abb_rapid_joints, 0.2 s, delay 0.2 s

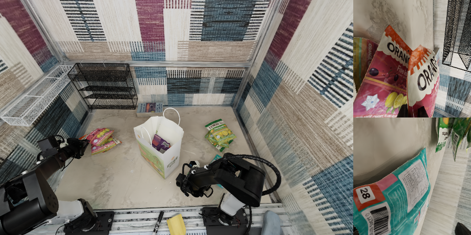R joints 56 91 27 -51 60 29, 187 -288 47, 58 -67 -46, 31 -35 89, 86. L joints 32 77 37 0 39 -60, 347 399 132, 83 -22 -52, 50 -15 86, 10. Camera -109 -69 807, 68 -3 -73, -4 -100 1
T_ROB_R: MoveAbsJ [56.1,90.6,27.1,-51.1,59.7,28.6], vmax, fine, tool0;
T_ROB_R: g_MoveTo 85.7;
T_ROB_L: MoveAbsJ [32.5,77.0,36.8,-0.1,39.1,-60.5], vmax, fine, tool0;
T_ROB_L: g_MoveTo 10.4;

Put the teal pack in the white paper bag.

T_ROB_R: MoveAbsJ [55.3,89.8,26.8,-50.2,59.8,26.8], vmax, fine, tool0;
T_ROB_R: g_MoveTo 70.9;
T_ROB_L: MoveAbsJ [32.5,77.3,36.5,0.4,38.8,-60.4], vmax, fine, tool0;
T_ROB_L: g_MoveTo 8.8;
